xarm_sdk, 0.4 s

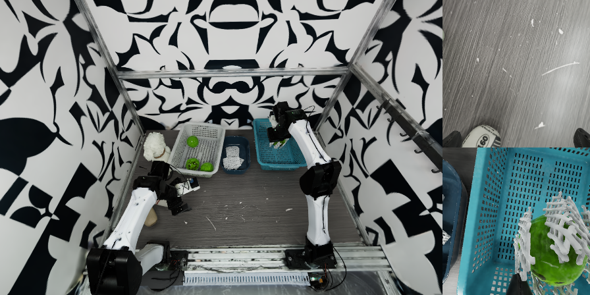R 501 -209 198, 38 0 -92, 14 -99 5, 2. L 209 213 144, 17 -47 -87, -94 -33 0, 91. Camera -127 63 907, 63 0 -78, -1 -100 0
right.set_servo_cartesian([501.1, -208.5, 197.6, 176.7, -22.3, 9.1])
right.set_gripper_position(19)
left.set_servo_cartesian([208.8, 213.0, 144.1, -179.8, -30.0, -70.8])
left.set_gripper_position(839)

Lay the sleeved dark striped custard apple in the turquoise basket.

right.set_servo_cartesian([556.8, -240.4, 182.7, 176.1, -29.5, 10.7])
right.set_gripper_position(0)
left.set_gripper_position(849)
